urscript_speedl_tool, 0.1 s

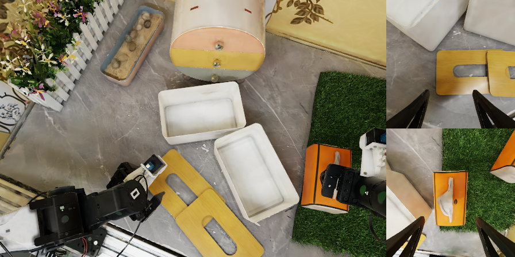R 322 591 60, 6 96 29, 97 0 -22, 94. L -113 673 67, 42 82 38, 68 -1 -74, 77. Camera 742, -1 96 29, 100 1 0

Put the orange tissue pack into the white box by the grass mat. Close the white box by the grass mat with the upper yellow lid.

speedl(in_tool([0.000, 0.000, 0.000, 0.00, 0.00, 0.00]), a=5) # right
rq_move(0) # right
speedl(in_tool([0.005, 0.106, -0.008, 0.00, -0.19, 0.00]), a=5) # left
rq_move(49) # left
